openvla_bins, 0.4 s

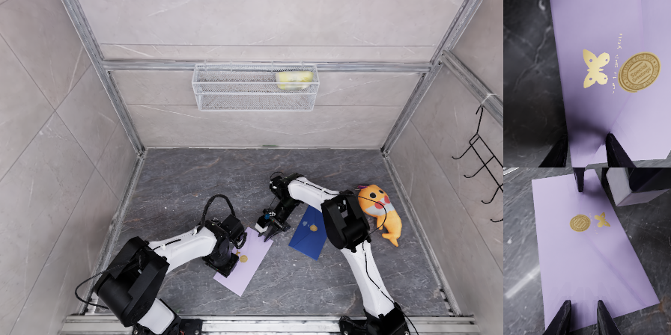R 45 250 947, -56 81 17, -68 -56 47, 25. L -92 339 875, 5 66 75, 85 36 -38, 35. Camera 905, 1 -64 -77

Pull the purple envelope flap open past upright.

128 127 127 129 127 128 70 127 126 127 114 146 114 89
